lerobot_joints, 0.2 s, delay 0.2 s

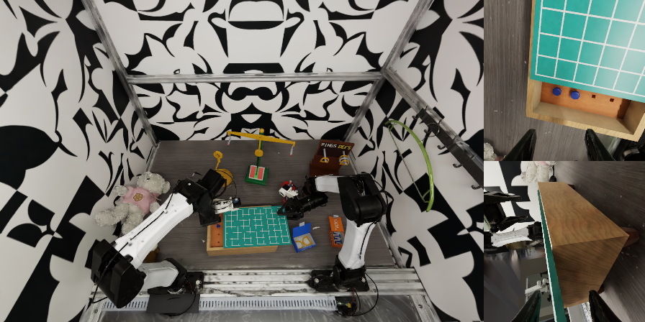R joints 10 115 61 -67 -74 -31, 230 -103 99, -30 92 -24, 6 -23 -97, 43. L joints -33 74 64 -68 0 45, 201 165 164, 14 -13 -98, -97 -21 -11, 45. Camera -123 63 903, 62 -1 -78, -1 -100 0
{"right_j1.pos": 9.9, "right_j2.pos": 115.2, "right_j3.pos": 60.7, "right_j4.pos": -66.6, "right_j5.pos": -74.0, "right_j6.pos": -31.1, "right_grip.pos": 49, "left_j1.pos": -33.1, "left_j2.pos": 73.7, "left_j3.pos": 64.5, "left_j4.pos": -67.9, "left_j5.pos": 0.0, "left_j6.pos": 44.8, "left_grip.pos": 50}

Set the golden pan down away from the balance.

{"right_j1.pos": 10.9, "right_j2.pos": 113.3, "right_j3.pos": 60.8, "right_j4.pos": -64.7, "right_j5.pos": -76.0, "right_j6.pos": -27.8, "right_grip.pos": 35, "left_j1.pos": -25.3, "left_j2.pos": 67.5, "left_j3.pos": 55.1, "left_j4.pos": -48.5, "left_j5.pos": 5.0, "left_j6.pos": 37.5, "left_grip.pos": 49}
